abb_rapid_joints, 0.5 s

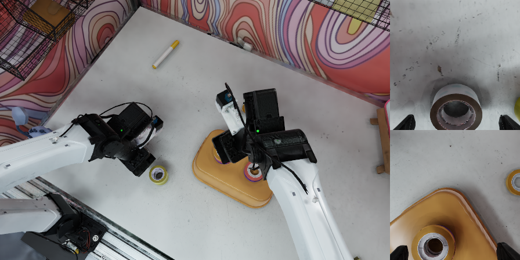R joints 37 116 102 -51 -10 -19, 375 16 140, 24 39 -89, 85 -53 0, 81. L joints -16 82 43 -41 0 1, 241 235 29, 15 -4 -99, -27 -96 0, 75. Camera 142 -12 742, 32 18 -93, 47 -88 -1
T_ROB_R: MoveAbsJ [37.4,116.0,102.5,-50.9,-10.3,-19.0], vmax, fine, tool0;
T_ROB_R: g_MoveTo 81.0;
T_ROB_L: MoveAbsJ [-15.8,82.2,42.7,-41.2,-0.4,0.6], vmax, fine, tool0;
T_ROB_L: g_MoveTo 74.9;

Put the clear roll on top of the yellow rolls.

T_ROB_R: MoveAbsJ [31.9,138.3,129.8,-51.9,-3.0,-4.1], vmax, fine, tool0;
T_ROB_R: g_MoveTo 82.2;
T_ROB_L: MoveAbsJ [-15.9,81.9,38.1,-33.0,-0.7,0.5], vmax, fine, tool0;
T_ROB_L: g_MoveTo 75.3;
